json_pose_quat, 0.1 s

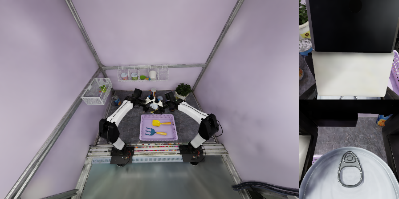R 302 14 220, 0 87 -49, 100 -1 -1, 76. L 303 23 260, 0 -88 -48, -100 0 2, 74. Camera -121 59 877, 63 -1 -77, -2 -100 -1
{"right": {"position": [0.302, 0.014, 0.220], "rotation": [0.357, -0.615, -0.607, -0.355], "gripper": 0.076}, "left": {"position": [0.303, 0.023, 0.260], "rotation": [0.365, 0.612, -0.604, 0.356], "gripper": 0.074}}

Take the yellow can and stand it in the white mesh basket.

{"right": {"position": [0.302, 0.014, 0.221], "gripper": 0.089}, "left": {"position": [0.302, 0.023, 0.260], "rotation": [0.365, 0.611, -0.604, 0.357], "gripper": 0.060}}
